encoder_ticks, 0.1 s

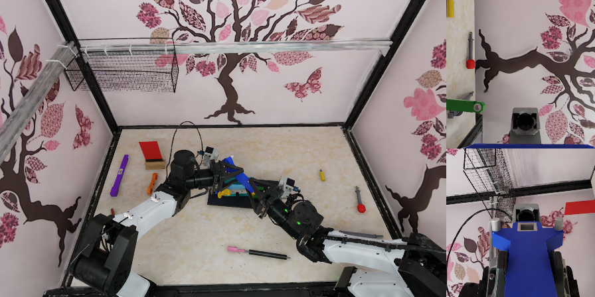R joints 49 72 23 53 8 97, 268 -30 237, 75 65 7, -3 13 -99, 41. L joints -26 88 49 26 52 -81, 314 9 235, 21 -97 -14, 4 -13 99, 30. Camera -126 64 894, 64 -1 -77, -3 -100 0
2608,2869,2311,2648,2144,3147,41,1756,3045,2606,2345,2644,1124,30

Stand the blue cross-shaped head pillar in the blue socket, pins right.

2608,2869,2310,2639,2144,3147,40,1756,3045,2606,2345,2644,1124,0
